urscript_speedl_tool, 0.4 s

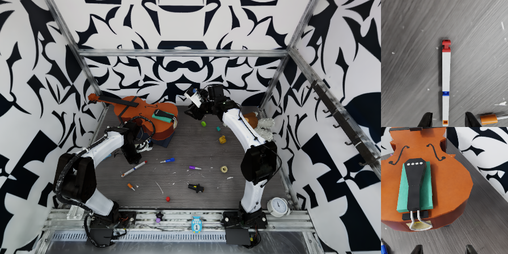R -2 616 588, -76 52 40, 46 0 89, 34. L -281 817 405, 0 100 0, 60 0 -80, 27. Camera 897, 1 79 61, 100 -1 0

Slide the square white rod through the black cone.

speedl(in_tool([0.001, -0.001, 0.000, 0.01, 0.00, 0.00]), a=5) # right
rq_move(157) # right
speedl(in_tool([-0.001, 0.002, 0.033, 0.00, 0.00, 0.00]), a=5) # left
rq_move(181) # left
